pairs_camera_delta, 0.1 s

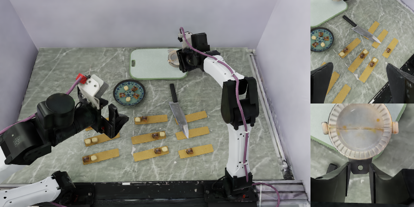R 132 -174 1120, -34 -17 92, 88 -39 26, 30. L -116 18 693, 65 -41 64, 75 50 -44, 88. Camera 955, 3 -52 -85

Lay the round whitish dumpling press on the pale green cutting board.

R: position x=-7 y=-22 z=+15 rotation rx=-0.7 ry=-2.4 rz=-3.1 grip=-11 | L: position x=+0 y=+0 z=+0
